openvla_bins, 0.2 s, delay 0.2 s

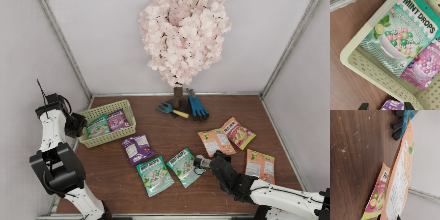R 243 196 834, 9 -41 91, 0 -91 -41, 8. L -387 95 870, 10 35 93, 33 -90 30, 34. Camera 882, -2 -64 -76

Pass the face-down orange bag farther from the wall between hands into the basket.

117 121 133 128 107 120 0 140 124 128 132 143 128 94
